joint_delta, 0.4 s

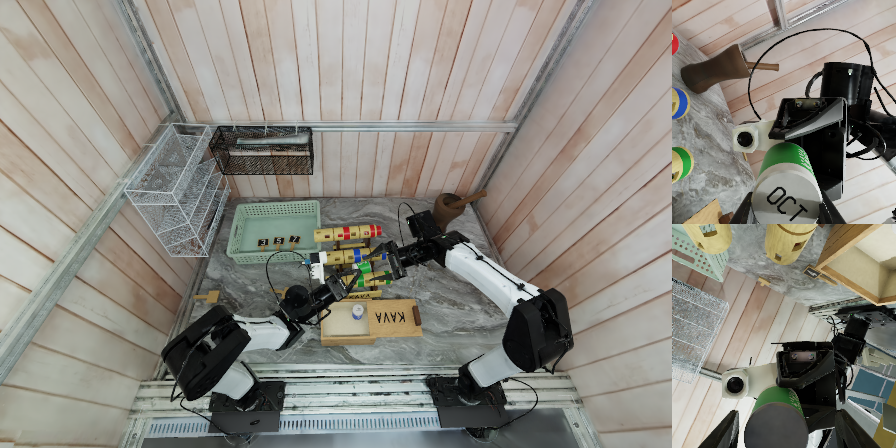R joints 22 90 71 -40 -59 98, 275 -42 227, -8 90 -43, -88 -26 -39, 58. L joints -44 85 22 71 12 -68, 259 0 226, 54 -83 12, -40 -12 91, 34. Camera -118 62 904, 63 -1 -77, -2 -100 0

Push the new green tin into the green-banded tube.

R520484491547524549501 L500500500500500500489
